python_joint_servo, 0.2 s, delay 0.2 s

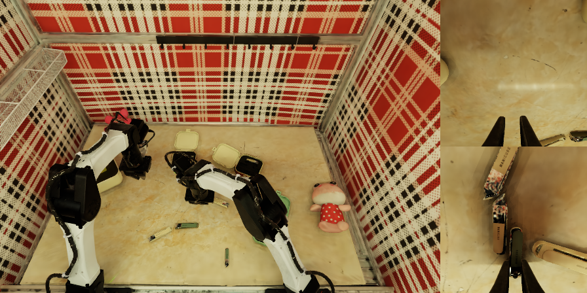R joints 46 129 100 -55 8 49, 333 3 18, 16 -3 -99, -8 -100 2, 12. L joints -11 119 102 -73 0 -9, 394 236 90, -1 1 -100, -3 -100 -1, 15. Camera -121 -60 883, 64 0 -76, 0 -100 1
right.servo_j([0.794, 2.246, 1.742, -0.967, 0.144, 0.848])
right.gripper.move(0.012)
left.servo_j([-0.199, 2.083, 1.783, -1.266, -0.004, -0.158])
left.gripper.move(0.015)

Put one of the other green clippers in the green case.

right.servo_j([0.768, 2.074, 1.662, -1.055, 0.138, 0.857])
right.gripper.move(0.000)
left.gripper.move(0.014)
